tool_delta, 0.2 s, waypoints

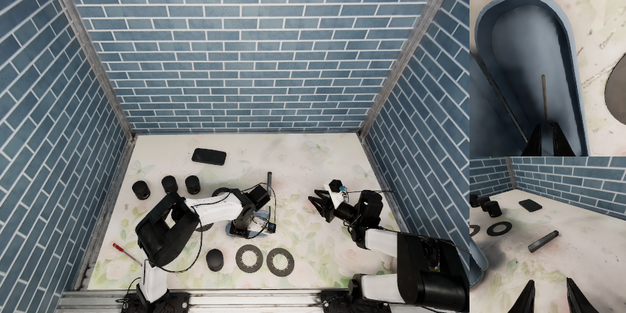R 283 767 450, -67 27 69, 72 1 69, 34. L 23 864 375, 3 99 16, -22 16 -96, 13. Camera 889, 0 77 64, 100 0 0

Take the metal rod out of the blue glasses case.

R500500500500500500499 L496504509498499500501
